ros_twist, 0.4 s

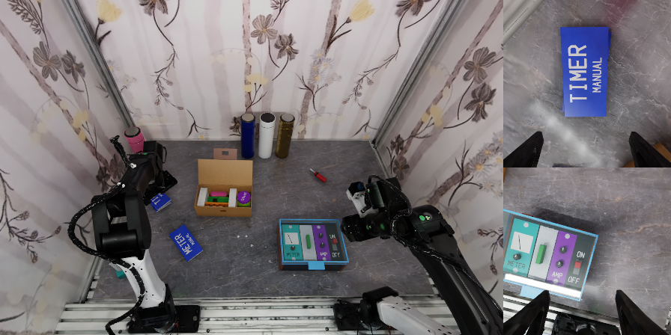R 202 -252 210, 39 10 -91, 25 -97 0, 68. L 395 391 89, 18 19 -96, 74 -68 1, 85. Camera -116 62 882, 62 -2 -78, -1 -100 1

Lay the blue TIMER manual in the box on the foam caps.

right_twist: {linear: {x: 0.000, y: 0.000, z: 0.000}, angular: {x: 0.00, y: 0.00, z: 0.00}}
right_gripper: {position: 0.068}
left_twist: {linear: {x: 0.035, y: 0.026, z: 0.007}, angular: {x: 0.00, y: 0.00, z: 0.03}}
left_gripper: {position: 0.086}
